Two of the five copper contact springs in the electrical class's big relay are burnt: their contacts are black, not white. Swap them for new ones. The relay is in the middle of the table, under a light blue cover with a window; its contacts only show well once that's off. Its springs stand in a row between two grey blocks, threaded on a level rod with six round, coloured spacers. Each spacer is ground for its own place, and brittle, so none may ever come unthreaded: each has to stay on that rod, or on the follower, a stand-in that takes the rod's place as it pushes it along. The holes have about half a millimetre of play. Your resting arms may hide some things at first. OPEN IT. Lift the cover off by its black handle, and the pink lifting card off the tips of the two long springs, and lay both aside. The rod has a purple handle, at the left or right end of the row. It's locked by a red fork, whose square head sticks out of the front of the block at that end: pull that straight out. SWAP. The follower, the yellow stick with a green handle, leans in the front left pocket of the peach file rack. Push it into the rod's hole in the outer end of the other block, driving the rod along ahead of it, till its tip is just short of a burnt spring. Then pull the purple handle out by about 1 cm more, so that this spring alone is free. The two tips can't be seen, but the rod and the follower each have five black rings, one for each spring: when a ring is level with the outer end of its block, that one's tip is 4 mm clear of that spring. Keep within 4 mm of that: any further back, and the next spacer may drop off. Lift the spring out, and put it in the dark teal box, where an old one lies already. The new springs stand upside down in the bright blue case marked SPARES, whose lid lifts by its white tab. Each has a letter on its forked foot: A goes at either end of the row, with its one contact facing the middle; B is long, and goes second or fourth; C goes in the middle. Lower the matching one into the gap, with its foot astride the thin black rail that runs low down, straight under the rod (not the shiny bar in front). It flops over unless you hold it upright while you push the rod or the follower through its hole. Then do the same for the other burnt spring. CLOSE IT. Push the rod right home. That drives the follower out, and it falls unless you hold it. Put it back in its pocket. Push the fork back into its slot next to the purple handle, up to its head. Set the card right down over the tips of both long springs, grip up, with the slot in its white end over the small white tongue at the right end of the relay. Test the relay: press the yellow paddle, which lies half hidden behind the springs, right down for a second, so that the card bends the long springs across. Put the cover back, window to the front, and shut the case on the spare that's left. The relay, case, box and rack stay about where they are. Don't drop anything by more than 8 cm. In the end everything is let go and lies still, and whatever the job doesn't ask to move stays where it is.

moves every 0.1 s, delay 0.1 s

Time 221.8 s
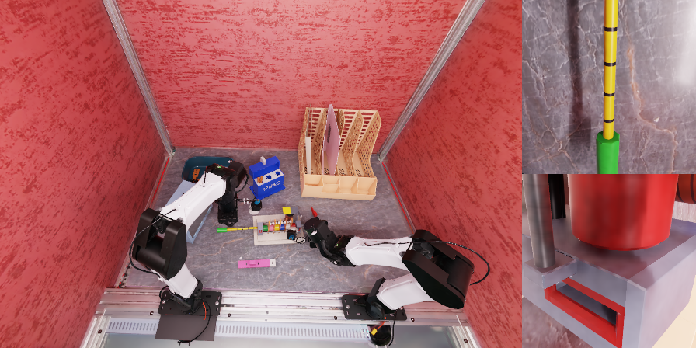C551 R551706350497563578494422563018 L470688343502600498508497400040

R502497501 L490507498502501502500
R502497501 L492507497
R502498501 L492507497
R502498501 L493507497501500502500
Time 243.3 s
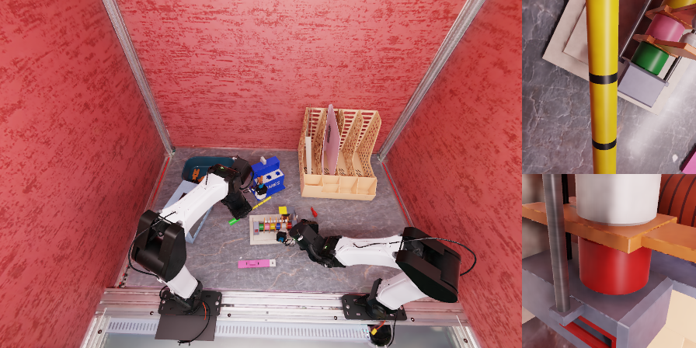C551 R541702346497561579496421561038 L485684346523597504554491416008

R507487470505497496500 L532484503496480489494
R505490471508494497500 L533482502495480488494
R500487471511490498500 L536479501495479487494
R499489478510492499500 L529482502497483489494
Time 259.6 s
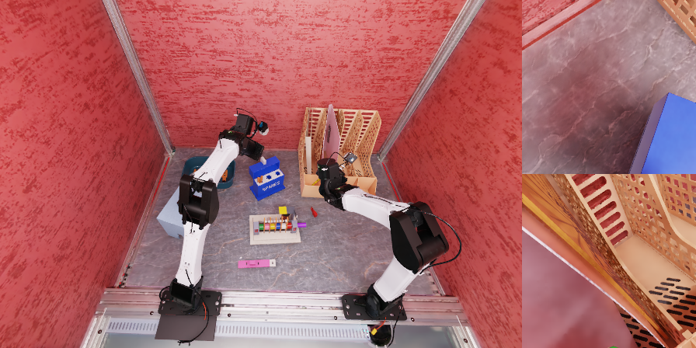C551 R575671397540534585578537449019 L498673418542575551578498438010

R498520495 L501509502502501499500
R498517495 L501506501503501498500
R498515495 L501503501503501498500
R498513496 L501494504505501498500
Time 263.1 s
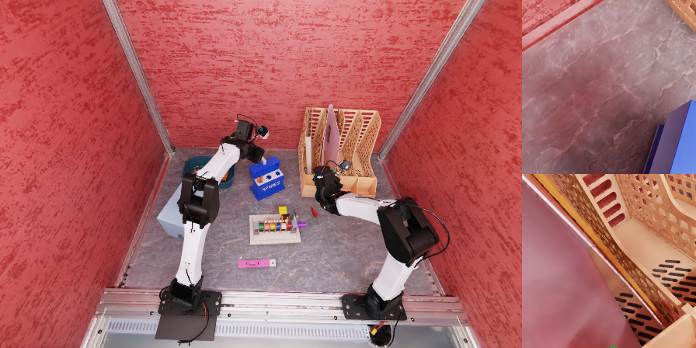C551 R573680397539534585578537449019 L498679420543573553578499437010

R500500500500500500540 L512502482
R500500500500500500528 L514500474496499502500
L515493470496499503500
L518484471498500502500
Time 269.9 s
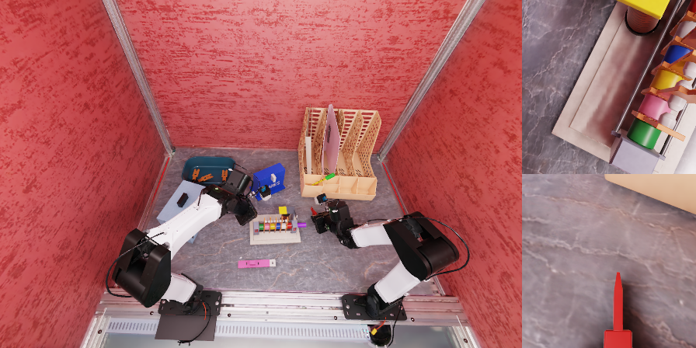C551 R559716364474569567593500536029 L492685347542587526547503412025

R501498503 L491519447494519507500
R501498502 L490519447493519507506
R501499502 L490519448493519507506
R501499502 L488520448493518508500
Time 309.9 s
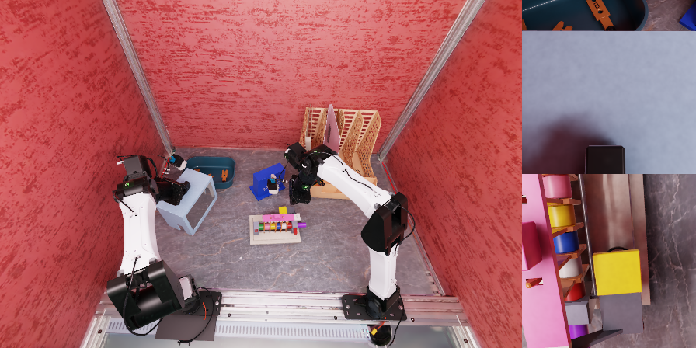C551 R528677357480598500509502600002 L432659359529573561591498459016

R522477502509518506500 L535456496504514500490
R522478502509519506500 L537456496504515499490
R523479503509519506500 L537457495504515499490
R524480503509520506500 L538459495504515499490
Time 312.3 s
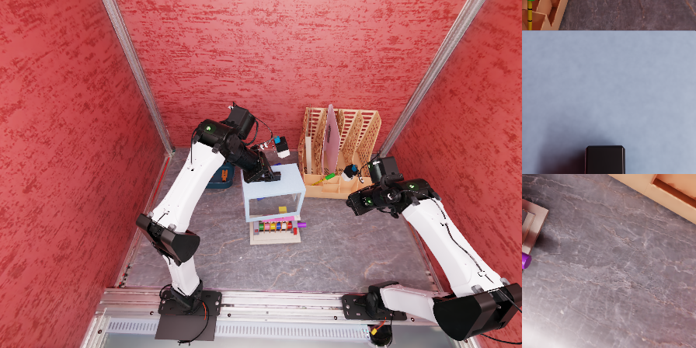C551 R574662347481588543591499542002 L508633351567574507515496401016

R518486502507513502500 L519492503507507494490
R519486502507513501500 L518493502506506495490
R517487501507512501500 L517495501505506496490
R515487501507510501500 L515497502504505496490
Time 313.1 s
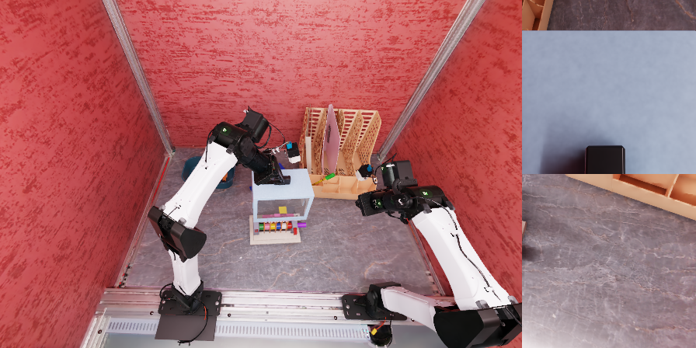C551 R581660346485586548596501526002 L515637351567575502507497400016

R514486502507509500500 L506489502505502495490
R511487503507507500500 L505489502505502495490
R508489503506505500500 L505489501505502495490
R506490503506504499500 L504490500504502496490
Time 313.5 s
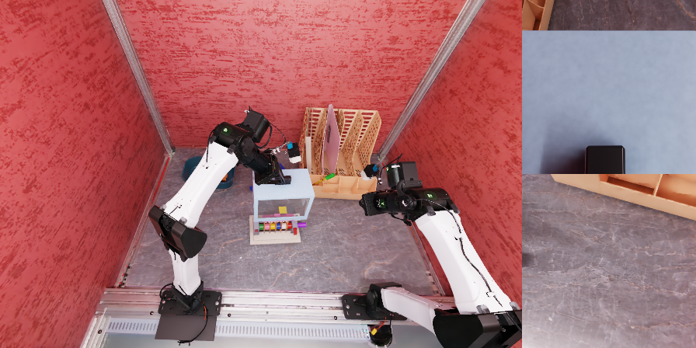C551 R583658345487585551598502521002 L515637352567574503506498400016

R505491503506503499500 L503491499503501497490
R505490503506503499500 L502492498502501498490
R505490503506503499500 L501493497
R504490504505503499500 L500493498
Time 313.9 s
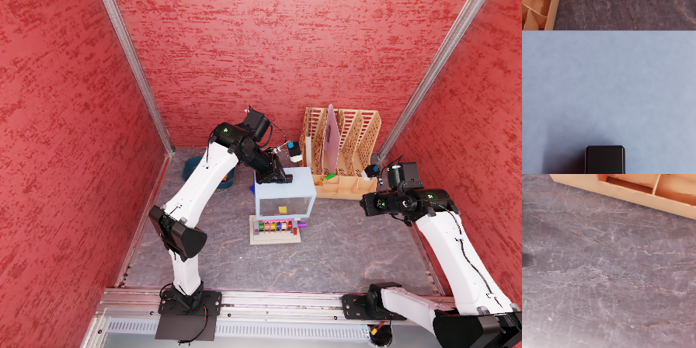C551 R583658345487585551598502521002 L516636352569573503505499400016

R503493504504502499500 L499494498
R502496503 L499494499
R501497502 L499495499
R500498501 L499495499
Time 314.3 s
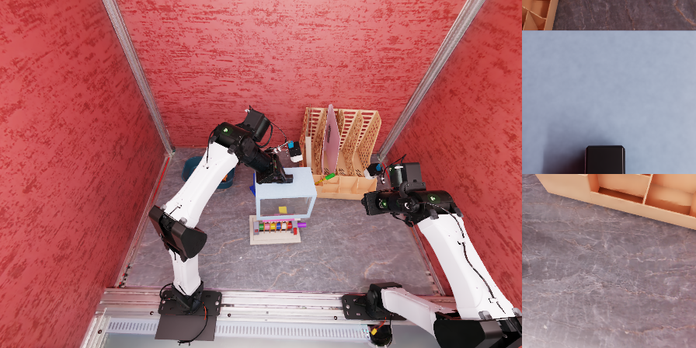C551 R584657346489583554598500519002 L516636352569572503505499400016

L499497499
L499498499
L499499499
hold
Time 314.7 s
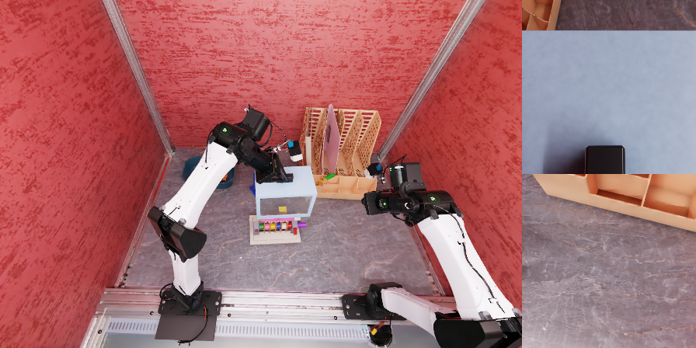C551 R584656346490583555598500518002 L516635352569572504505500400016

hold
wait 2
L498512500499499501490
L497523500498499503490
L496531499498499504490
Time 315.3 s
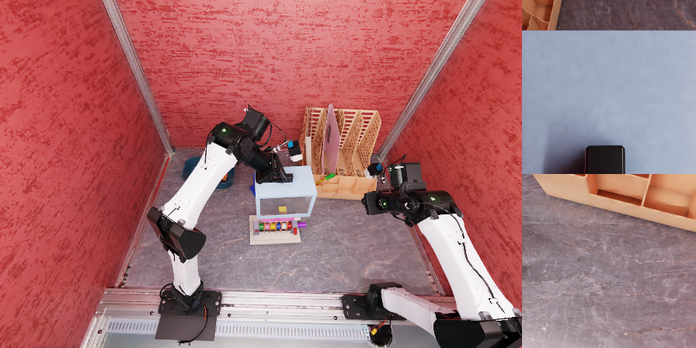C551 R584656346490583555598500518002 L516635351569572504505500400016

L497533502499499504490
L499532505500499503490
L499531506502499503490
L500529507502499502490
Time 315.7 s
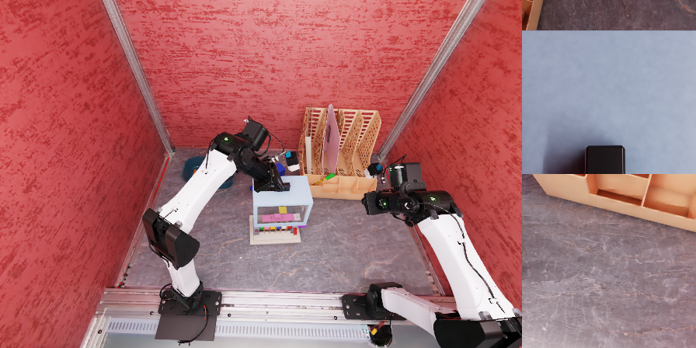C551 R584656346490583555598500518002 L515645349567574501505497400016

L499528506503499501490
L499522507503499501490
L498519506502498501490
L497517507502498501490
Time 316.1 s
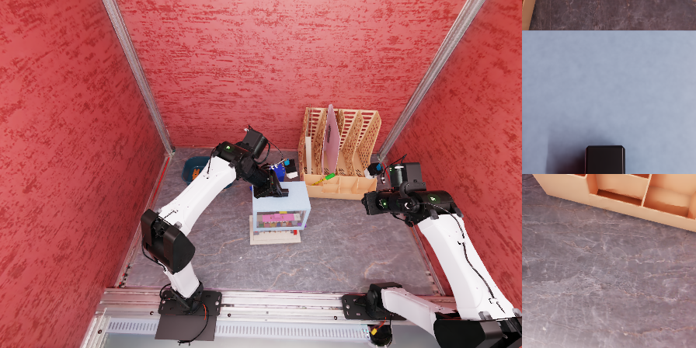C551 R584656346490583555598500518002 L514651349567574501504497400016

L496518506
L495519505
L496515505
L496514502
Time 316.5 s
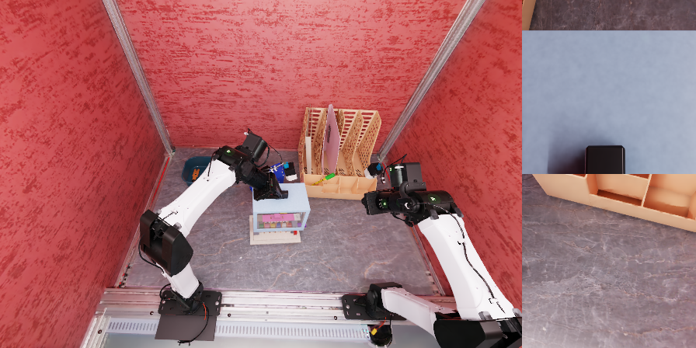C551 R584656346490583555598500518002 L514653349568574502504498400016

L496513500501499501490
L496515497500500501490
L496514498
L497513499
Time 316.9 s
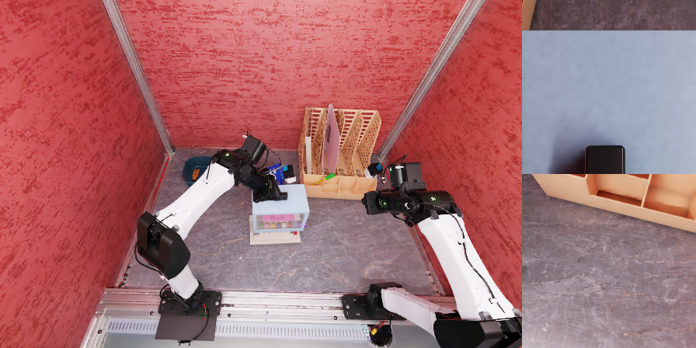C551 R584656346490583555598500518002 L514655348568573503504500400016

L497512500
L497511500
L497511501
L497511501
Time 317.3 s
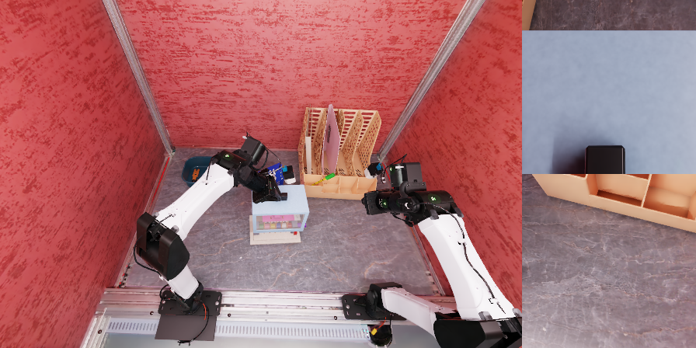C551 R584656346490583555598500518002 L514655348568573503504501400016

L498510500
L498507499
L498506499
L498504499
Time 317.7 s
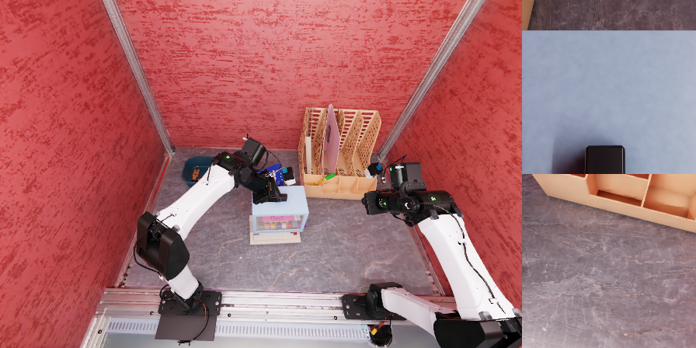C551 R584656346490583555598500518002 L514657348568573503504500400016

L498504499
L498503499
L498503499
L498503499
L498503499
L499503499
L500502499
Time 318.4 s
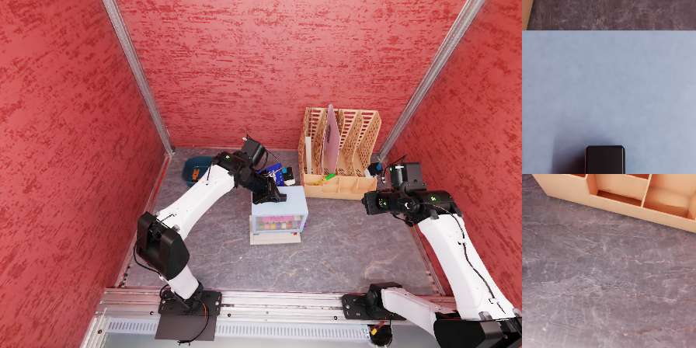C551 R584656346490583555598500518002 L513657348568574503504500400016

L500502499
L500502499
L500502499
L500502499
L500502499
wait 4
L500503501500499499490
L500505503
L500507503
L500506504
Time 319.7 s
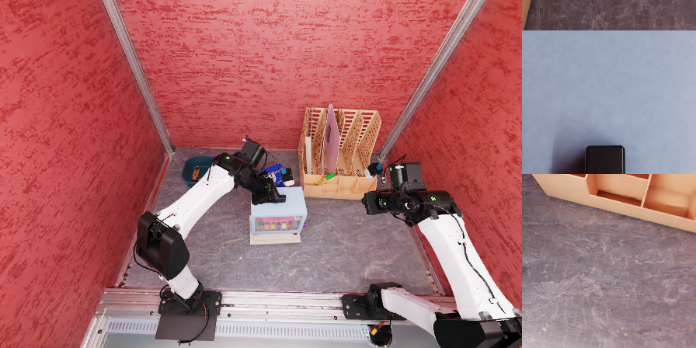C551 R584656346490583555598500518002 L513658348567574503505499400016

L501506503
L500500500500500500490
hold
hold
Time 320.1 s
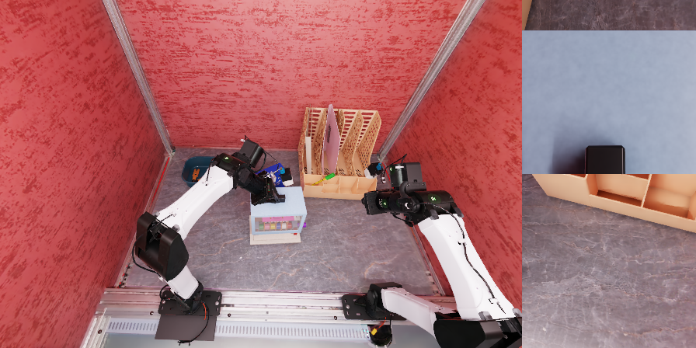C551 R584656346490583555598500518002 L513659348568573503505499400016

hold
L502499503
L504499505501499501490
L505501507
L505503509
L504507507501499502490
L503510506
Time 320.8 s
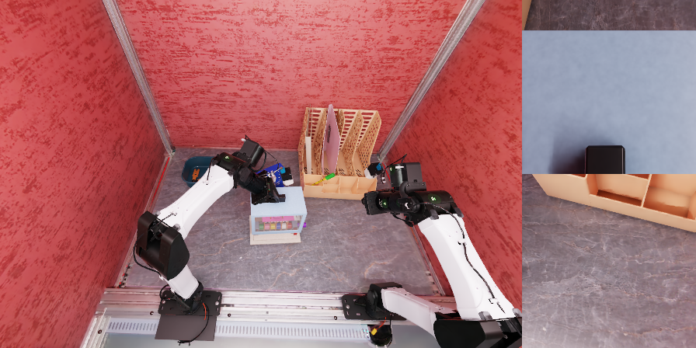C551 R584656346490583555598500518002 L513658349568574502505499400016

L503512506
L503514506
L503516506
L503519505
L502521504
L503512504
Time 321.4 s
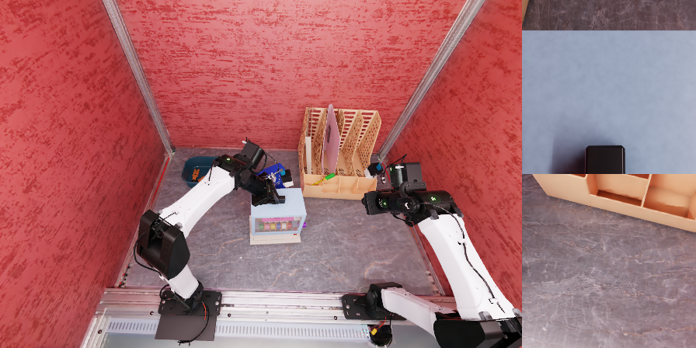C551 R584656346490583555598500518002 L513662349567574502505498400016

L501508503
L501508503
L501508503
L501508503
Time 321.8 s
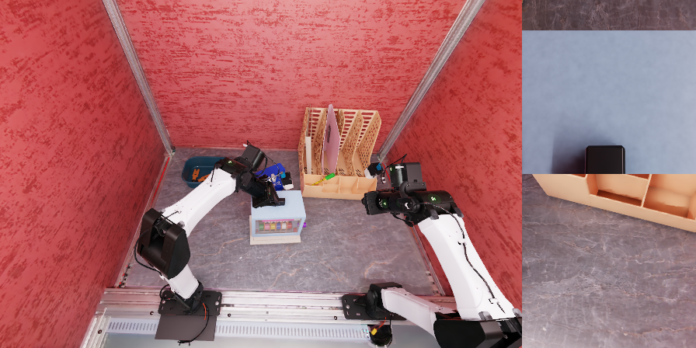C551 R584656346490583555598500518002 L513665349567574502505498400016

L501508502
L501507502503499500490
L501507502503499500490
L501506502503499500490
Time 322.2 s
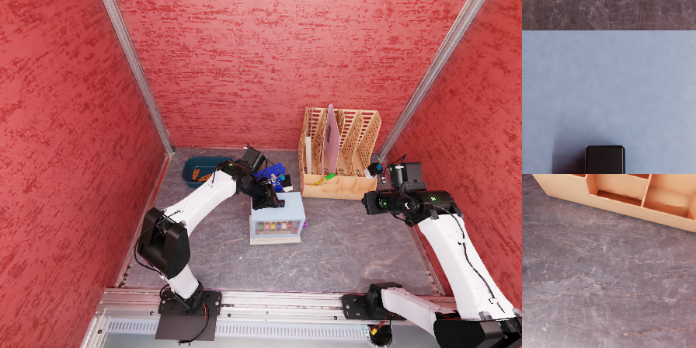C551 R584656346490583555598500518002 L513668349567575502505498400016

L500504502503499500490
L500504502503499500490
L500505502503499500490
L500505502503499500490
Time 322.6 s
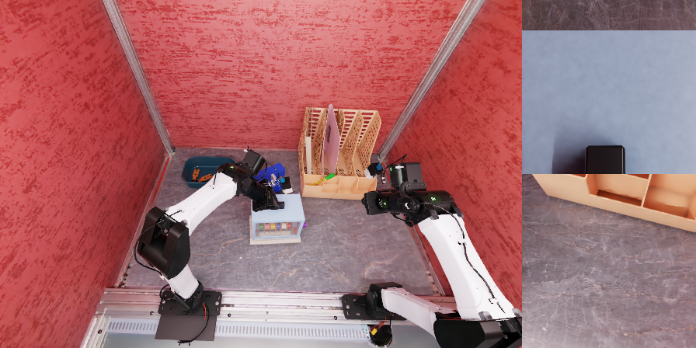C551 R584656346490583555598500518002 L513671349567575502505498400016

L500505502503499500490
L500505502503499500490
L500505502503499500490
L500505502503499500490
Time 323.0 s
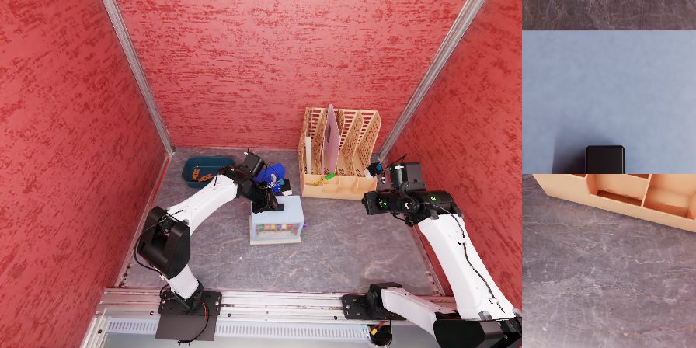C551 R584656346490583555598500518002 L513674349567575502505498400016

L500505502503498500490
L500506502503498500490
L500509502502499500490
L500511502
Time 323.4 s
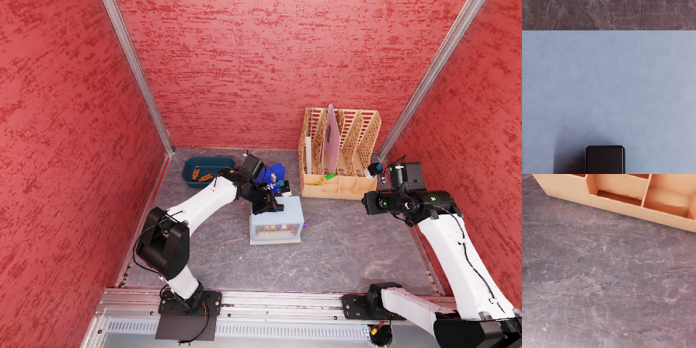C551 R584656346490583555598500518002 L513674349567574503505499400016

L500512502
L500512501
L500506502
L500504501
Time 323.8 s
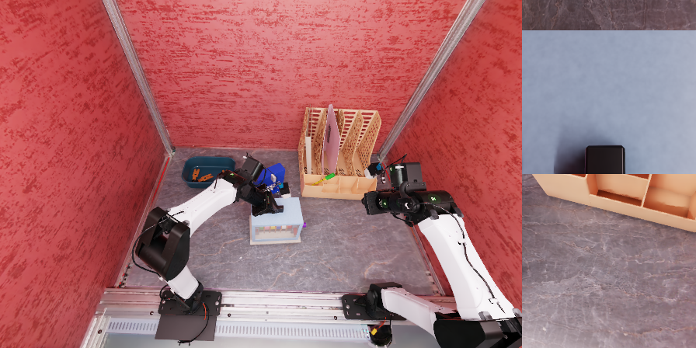C551 R584656346490583555598500518002 L513677349567574503505500400016

L500504501
L500504501
L500504501
L500504501
L500503501
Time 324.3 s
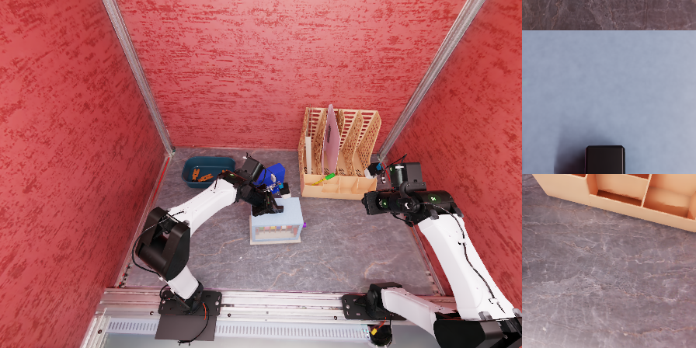C551 R584656346490583555598500518002 L513677349567574503505500400016

L500503501
L500503501
L500503501
L499503501
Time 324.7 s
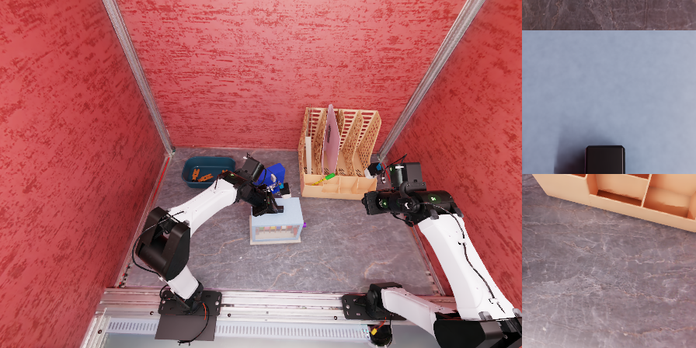C551 R584656346490583555598500518002 L513677349567574503505500400016

L500502501500500500514
L500501501500500500505
L500499502501500500515
L502494504503500499508
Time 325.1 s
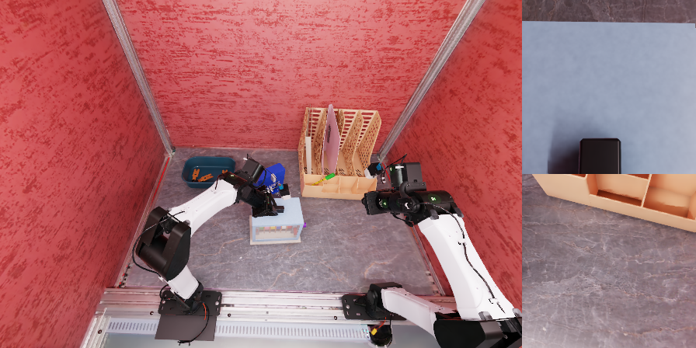C551 R584656346490583555598500518002 L513678348567574503506498400025

L502492504503501499519
L503491504504501499513
L502491505504501499507
L502491505504501499500
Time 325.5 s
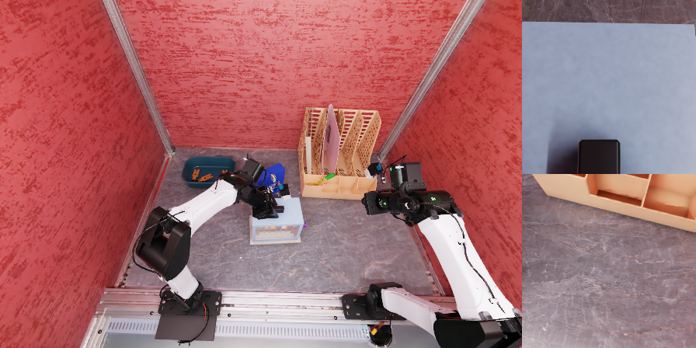C551 R584656346490583555598500518002 L513678348567574502506498400044

L496479502503501498500
L489468500502502498500
L483457498502502497500
L481448498504503496500
L482451499506503497500
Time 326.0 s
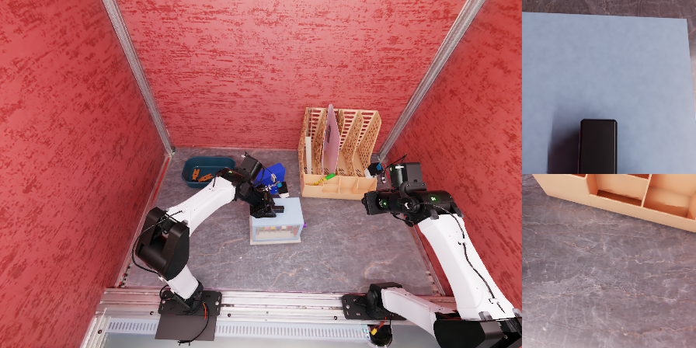C551 R584656346490583555598500518002 L510675348566576501507495400044

L485457499506503498500
L491469499505503498500
L494477499505503498500
L498480499505503497500
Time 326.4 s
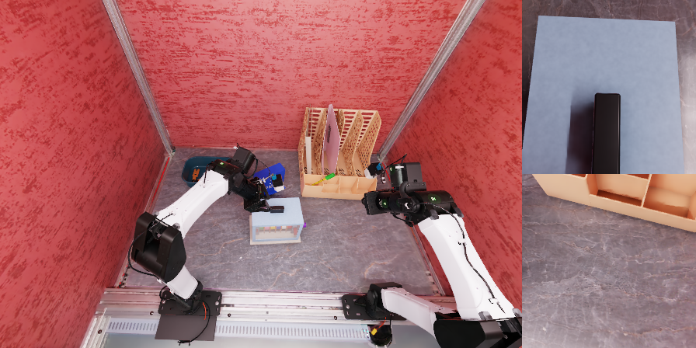C551 R584656346490583555598500518002 L506668348565576501507495400044

L499480501506503496500
L500479502507502496500
L500479503507502496500
L501480503506502496500
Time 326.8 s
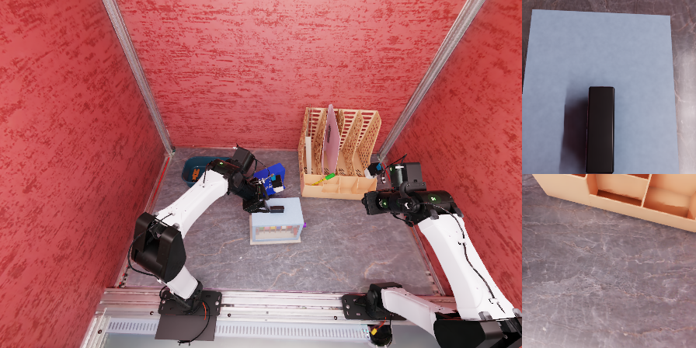C551 R584656346490583555598500518002 L505667348565576501507495400044

L501484502505502496500
L501493500502501498500
hold
L501502500
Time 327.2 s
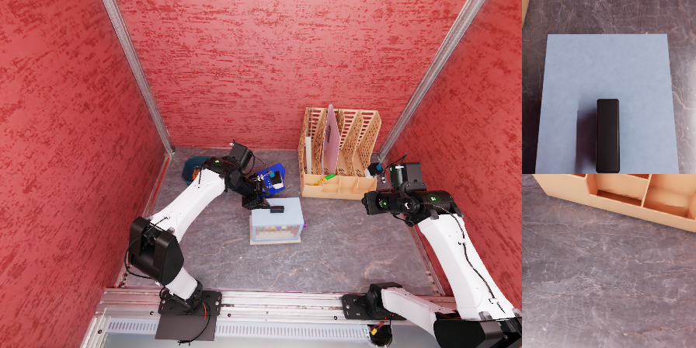C551 R584656346490583555598500518002 L505662349568574504505500400044

L500502500
L500502500
L500502500
L500502500
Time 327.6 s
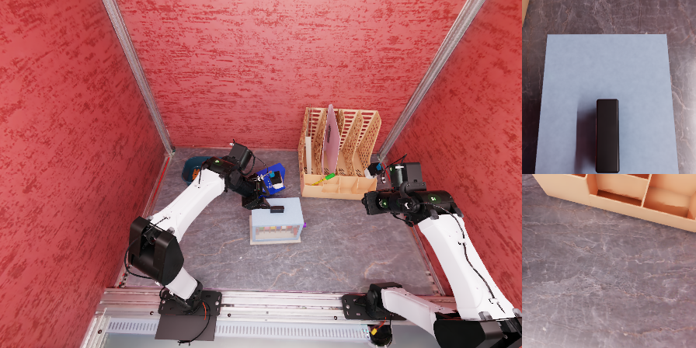C551 R584656346490583555598500518002 L505662349568574504505500400044

L500502500
L501502500
L500502500
L500502500
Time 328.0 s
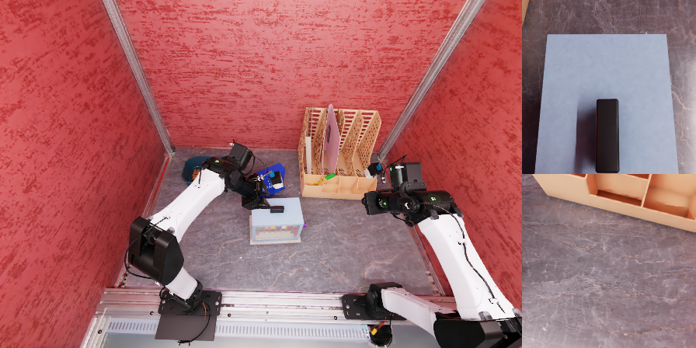C551 R584656346490583555598500518002 L505662349568574504505500400044

L500502500
L501502500
L500502500
L500502500
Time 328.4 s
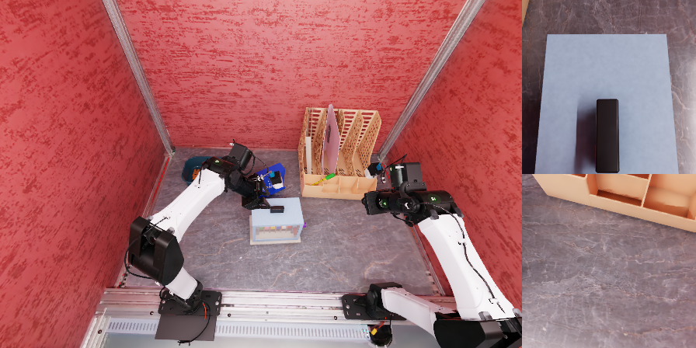C551 R584656346490583555598500518002 L505662349568574504505500400044

L500502500
hold
hold
hold
L500502501
done
